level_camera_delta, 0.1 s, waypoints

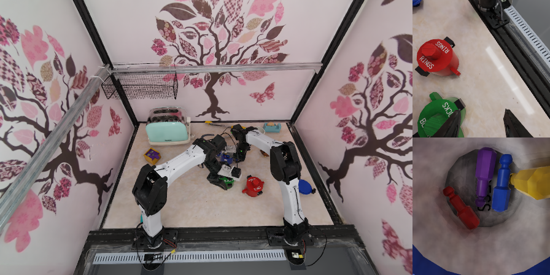R 179 849 546, -7 100 2, 32 1 95, 34. L 86 713 331, 54 77 -33, -50 -2 -87, 48. Camera 879, -1 76 65, 100 1 0

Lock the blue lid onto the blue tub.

R500495501501500501500 L500500500500500500501
